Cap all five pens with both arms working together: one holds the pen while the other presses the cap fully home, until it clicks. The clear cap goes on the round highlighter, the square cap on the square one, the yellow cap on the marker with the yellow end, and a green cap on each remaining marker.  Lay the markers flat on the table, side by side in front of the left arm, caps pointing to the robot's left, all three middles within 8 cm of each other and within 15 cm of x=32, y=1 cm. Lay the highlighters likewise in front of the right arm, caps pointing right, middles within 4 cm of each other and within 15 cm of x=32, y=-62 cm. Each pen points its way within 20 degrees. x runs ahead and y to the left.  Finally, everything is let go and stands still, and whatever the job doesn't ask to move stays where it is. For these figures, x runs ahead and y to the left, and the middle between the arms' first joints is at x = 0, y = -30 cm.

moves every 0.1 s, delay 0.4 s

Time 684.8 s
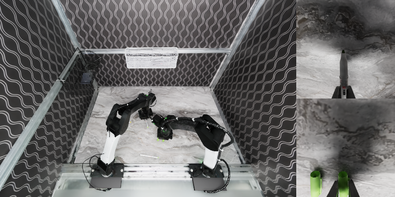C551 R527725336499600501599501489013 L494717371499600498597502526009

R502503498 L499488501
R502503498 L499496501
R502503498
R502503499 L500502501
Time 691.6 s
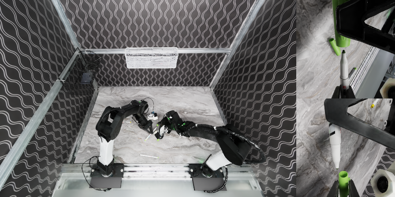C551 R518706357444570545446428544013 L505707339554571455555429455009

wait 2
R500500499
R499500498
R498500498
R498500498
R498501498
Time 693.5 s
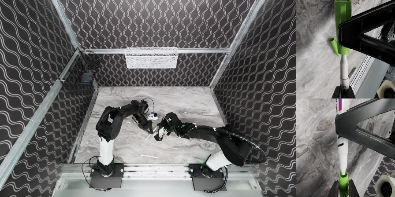C551 R517707354445570545446429545013 L505707339554571455555430455009

R491499490
R491499489
R490499489
R489499488 L503500505
R490499488 L506500508
R490499489 L509500511
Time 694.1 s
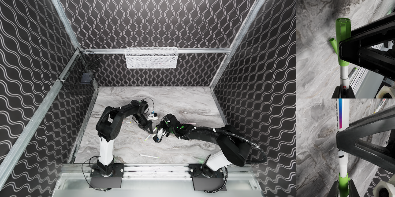C551 R515707351444570544446429545013 L505707339554571455555430455009

R489501487 L512501513
R490503486499496499490 L512504513499497498492
R490504486498494499490 L512505512499497498492
R490504486498493500490 L511505511500496497492
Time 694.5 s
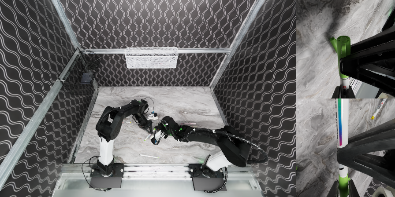C551 R513706349446570547447428546013 L505706339552572455555431453009

R490504486497493500490 L511505511500496497492
R490504486497493500490 L511505511500496497492
R490504486497493500490 L511505511500496497492
R491504487498493500490 L510505510499497497492
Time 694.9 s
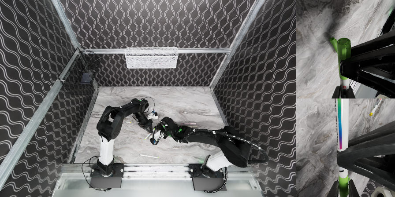C551 R512706349447569550449428546013 L505706340551573454555431453009

R490503488498493500490 L509504511500497497492
R489501489499493501490 L509502510501497497492
R488500489499492501490 L508502510501497497492
R493500495499492501490 L503501504501497497492
R498500502499492501490 L497501497501497497492
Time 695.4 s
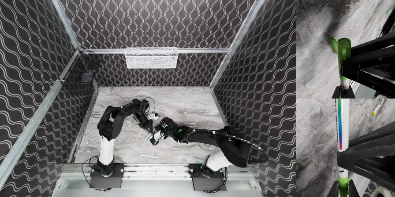C551 R513707349448570549449429548013 L505706339551572453555431454009

R502500506499492501490 L493501492501497497492
R505500510499493502490 L488500488502498498492
R505499511500496502490 L488500490
R505499510 L489500492504503500492
R503501506 L493502497504505500492
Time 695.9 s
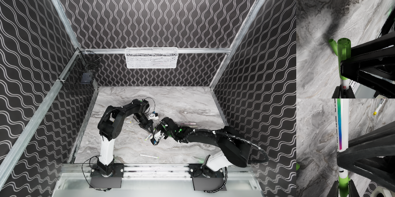C551 R513707349448571548447429547013 L506707339553571453555429455009

R500501501 L497503500503506500492
R501502502 L496503500503506500492
R502502503 L496503499503506500492
R502502502 L496503499503505500492
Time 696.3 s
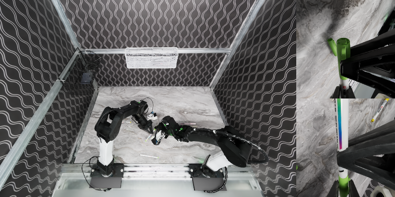C551 R513706348444570544445428543013 L506706339557570456557428459009

R502502502 L496503498503505500492
R502502502 L497503498503505500492
R502502503 L497503498503505500492
R502502502 L497503499503505500492
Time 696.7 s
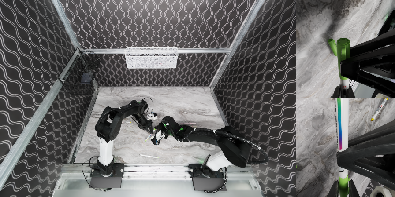C551 R513706349444570545445428543013 L506706339556570455557429459009

R502502502 L496503499503504500492
R502502502 L497503499502504500492
R502502502 L497503498502503500492
R502502502 L498502498
R501502502 L498502498
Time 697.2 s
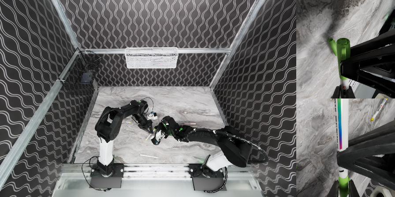C551 R512706349444570545446428544013 L506706339555570455556429458009

R501502502 L498502498
R501502501 L498502498
L499501498
L499501497
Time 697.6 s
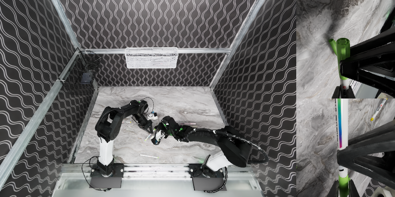C551 R512706349444570545446428544013 L505707339555571456554430454009

L499501498
L499501498
L499500498
L500500498
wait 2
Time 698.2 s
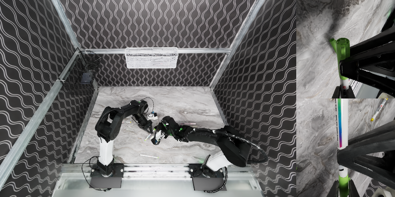C551 R512707349444570545446428544013 L505707339554571456554430453009

hold
R501500501500500499524
R501500501500500499524
R501499501500500499519
R499498501
R498496501
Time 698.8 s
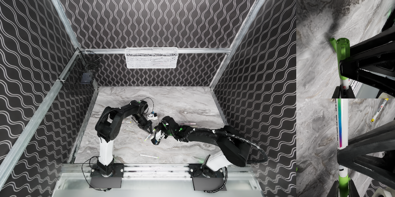C551 R512707348444570544446428544015 L505707339554571456554430453009

R497496502
R502490498
R506485494
R514478489 L494500505497492505492
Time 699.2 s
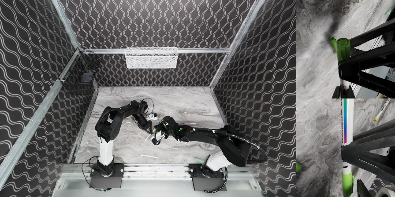C551 R513708348445571544445430546035 L505707339554571455554430453009

R518471485 L488502510496487510492
R509483482493503501500 L476505519493475519492
R497501478484507499500 L465508526491466526492
R482518469469516496500 L456508530490457531492
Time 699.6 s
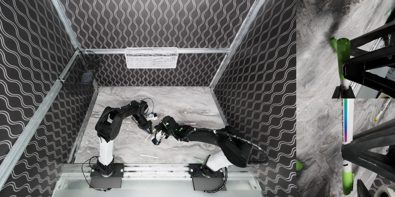C551 R514706348445571544445430546035 L505707339554571455555430454009

R470522460460523495500 L452506531490452534492
R470523450455533490495 L449504530492448534492
R477525444454541485495 L448503530493446533492
R488528437457547478500 L445503528494443532492
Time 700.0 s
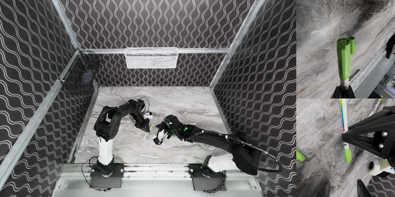C551 R515700344445573541448432551035 L498710344551577461575438476009

R497529433461551473500 L444502528495442531492
R508533436470550469500 L442501526496440529492
R515535440478549468500 L441499524498440528492
R522537458486537473500 L440499521500439527492
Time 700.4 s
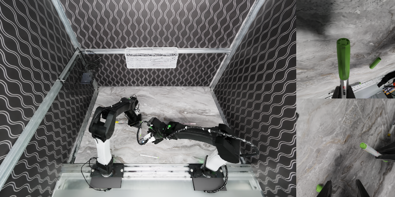C551 R499704330458589520461463584031 L483712352540588475591466524009

R523536475493527480500 L439498520501438526492
R521527490497517487500 L442503517503441524492
R515520496499510492500 L444508515505444522492
R514517497499505494500 L459516510505459517492
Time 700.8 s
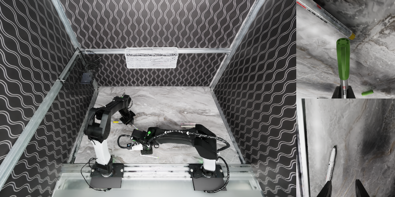C551 R493711313482598504491494599031 L469713358527595485573490568009

R513518498500503495500 L472521509505472512492
R513518498500502495500 L484514509506485508492
R512518498500501495500 L490508509505491505492
R512515498500501495500 L492504507504495504492
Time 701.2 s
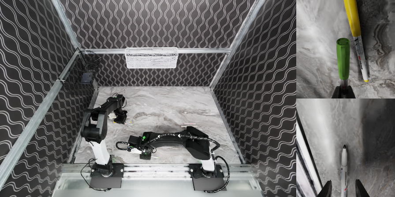C551 R495719307496600500511500599031 L451716363509599494520504598009

R512512498500501495500 L493503506503497504492
R512510498500501495500 L493502503501498504492
R512509498500501494500 L493502502501498503492
R513509498500501494500 L494502501500499503492
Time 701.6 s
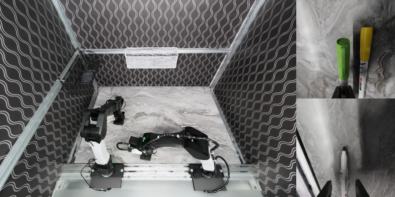C551 R496722307496600500513500599031 L447719364504600498503502600009

R513509498500501494500 L496502501
R512507498500500495500 L498502500
R509505498500500496500
R506502499
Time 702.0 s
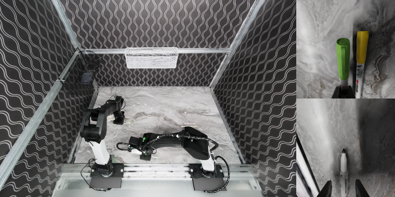C551 R495723307495600500513500599031 L447719365502600500502500600009

R503501499
R502500499
hold
hold
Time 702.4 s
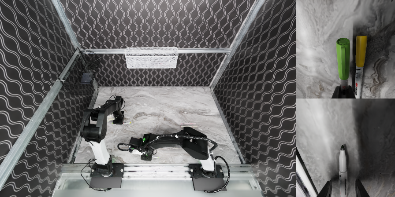C551 R498725307498600501514500599031 L446720365500600500501500600009

hold
hold
hold
R499501499 L500502498
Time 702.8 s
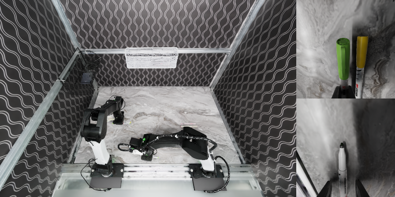C551 R499725307500600501514499599031 L445720365500600500501500600009

R500503499 L499505495501499499492
R500504500 L499509495
R499505500 L499510496
R498504500 L500507501
R498502501 L500507503
R498501501500500502469 L500507501
R497500501500500502469 L500507500
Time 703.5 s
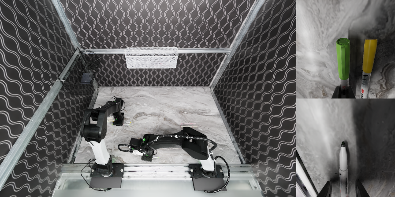C551 R499725306501600500513499599031 L445723363500600499501501600009

R497500501500500502487 L500505499
R498500501500500501492 L500503499
R498500500500500501492 L500502499
R498500500500500501492 L500502499
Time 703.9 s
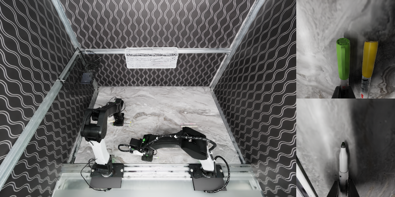C551 R499726306501600500513500599011 L445724364500600500501500600009

R498500500 L500501498
hold
hold
hold
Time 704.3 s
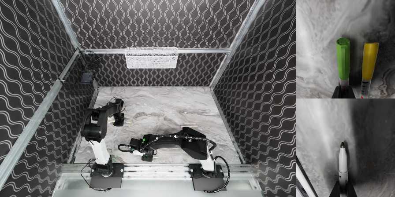C551 R499726306501600500513500599008 L445725364500600501501499600009

hold
hold
R496494501 L501500500500500500514
R494488502 L500500500500500500513
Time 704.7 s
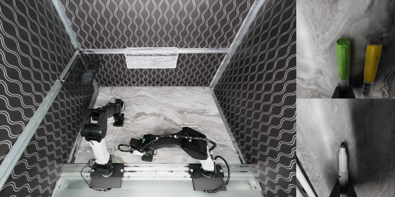C551 R499726306501600500513500599008 L445725363500600500500500600009

R491474503 L500499501500500500510
R488460503 L500497501
R495457501 L500494502
R507460499 L500491503
R531466493499500496492 L500486504
R546464489 L500480506
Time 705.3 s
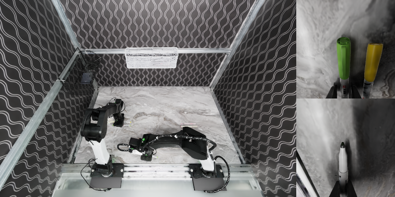C551 R497723307499600501514499599008 L445725363501600500500500600021

R559468486 L500472508
R564476484 L500465507
R561489485 L506461506501505501500
R554497487 L512459504501510501500
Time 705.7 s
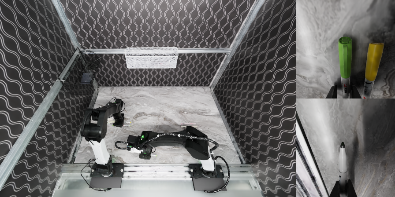C551 R498716307499600501514499599008 L445724363501600499500501600021

R540500490 L535464501501526501500
R529499492 L556471497500542501500
R514496496 L574479491500555501514
R506494498 L578485488500560501514
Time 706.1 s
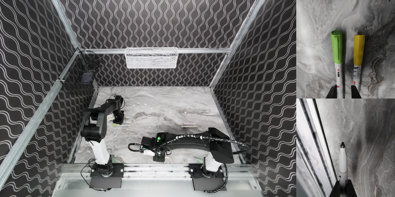C551 R518711302501600500513500599008 L446718366501600500500500600021

R501493499 L577493481500562502507
R501493499 L575498477499562502500
R502494499 L573499471500562502500
R503493499 L571498469501561501500
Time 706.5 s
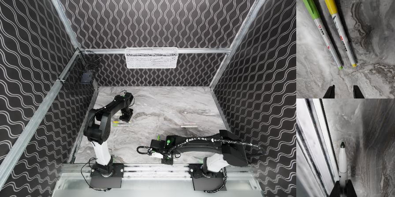C551 R528713299501600500513500599008 L461711366501600501532499595027

R503494499 L568499462501561501500
R502495499 L566502458501560501500
R502497499 L558509459502555501500
R501498500 L551515461502550501500
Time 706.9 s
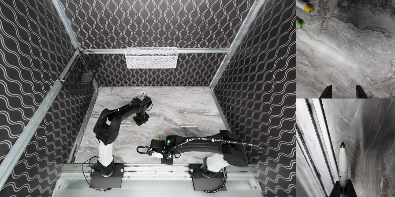C551 R527712300499600501513499599008 L490710357501600499586499552034

R499498500 L533521476502535500500
R498498500 L522524491503523498500
R497498501 L512520502503512498500
R497499501 L506517505503507498500
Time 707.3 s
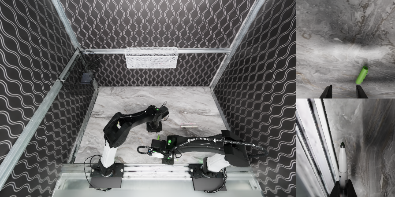C551 R528711299500600501513499599008 L511713341500600498600500496034

L506513505503505499500
L505511504503504499500
L505510504502503499500
L503510504502503500500
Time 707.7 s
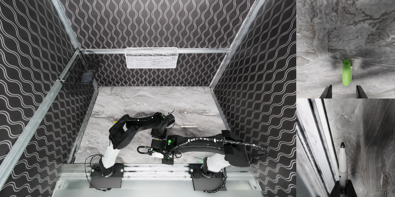C551 R528711299500600501514499599008 L517720335499600498596500473034

L503507504502503500500
L502505503502503500500
L502502503502503500500
L502502502502503500500
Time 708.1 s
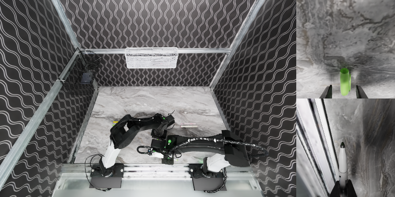C551 R528711299500600501514499599008 L517723336500600498596499472034

L502501502502503500500
L502501502502503500500
L501501502
L500501502
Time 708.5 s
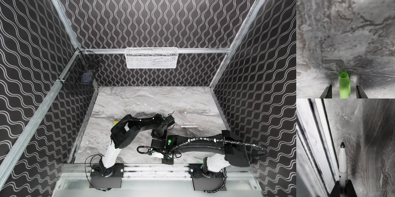C551 R528711299500600501514499599008 L518724336500600498596499472034

L499501502
L499501501
hold
hold
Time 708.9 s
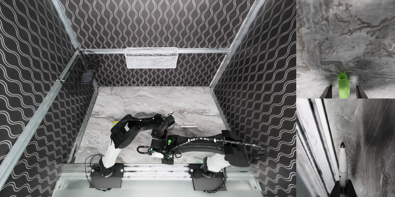C551 R528711299500600501514499599008 L518724336501600499596499470034

hold
L500502500
L500504500
L500504500
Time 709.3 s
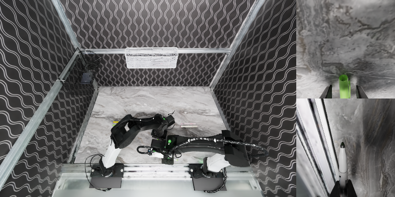C551 R528711299500600501514499599008 L518725337500600500595500470034

L500504500
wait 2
L501500500500499499466
L500500500500499500466
L500500500500499500487
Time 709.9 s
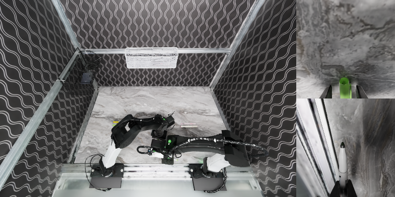C551 R528711299500600501514499599008 L518726337500600500595500470034

L501499500500500500488
L500499500500500500488
hold
hold
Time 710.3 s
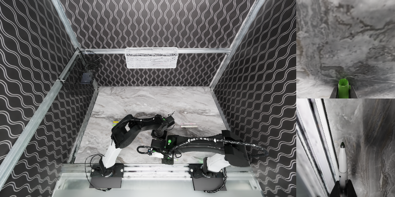C551 R528711299500600501514499599009 L518726337500600500595500470014

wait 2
L502493501
L504487503
L507473504
L510461506
R494502509501494505492 L505455505499500500490
R487505519502489509492 L497453503497501501490
R477508539507478516492 L472459503486508498490
R471510553511469521492 L451463506477515493490
R471508567520461523492 L438471507471519484490
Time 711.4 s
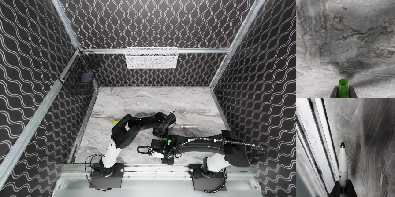C551 R527711299500600501513499599009 L521719339501600501595499470014

R470503575527456524492 L439474502471522475490
R475496580536454521492 L450478490475524464490
R479488584543453518492 L460478485479524456490
R487481579546457513492 L485479478488520450490
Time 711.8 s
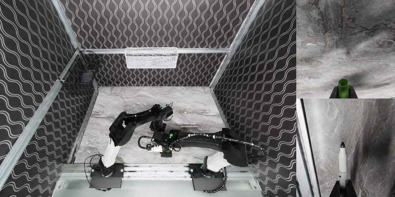C551 R523712310488599505502496600008 L516712342501600491594496466014

R492476574547461508492 L507478475495515446490
R495476558542468505492 L531483471500510458490
R497478546536474502492 L549486475504507469490
R495484526525482502492 L551487489505504479490
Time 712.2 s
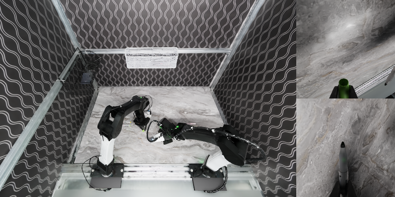C551 R520714338463590524467463587008 L491710346524589462583460460014

R493489513515488502492 L545486499504502485490
R492493503509492502492 L532486509502498489490
R494496501505495503492 L524486513501497491490
R495497500503497503492 L519488512500497493490
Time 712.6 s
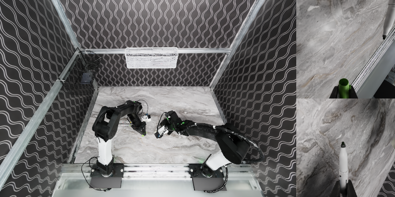C551 R522709357451576543449435556009 L494710337546576453562435456014

R496498499502498503492 L516491509498498494490
R497499499 L513491506498498494490
R498499500 L511490503498499494490
R498498500 L510490501498499494490
